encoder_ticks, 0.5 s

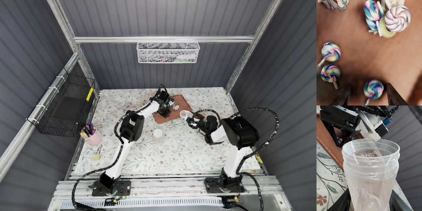R joints 8 112 30 67 -26 -54, 420 -172 80, 81 55 -21, 51 -47 72, 54. L joints -31 144 121 -43 7 13, 489 -10 17, 29 -29 -91, -72 -70 0, 52. Camera -123 55 876, 63 -1 -78, -2 -100 0
2138,3322,2394,2815,1750,1432,54,1698,3685,3427,1554,2131,2199,52

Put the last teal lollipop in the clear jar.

2138,3322,2394,2815,1750,1432,40,1698,3694,3445,1528,2131,2201,52
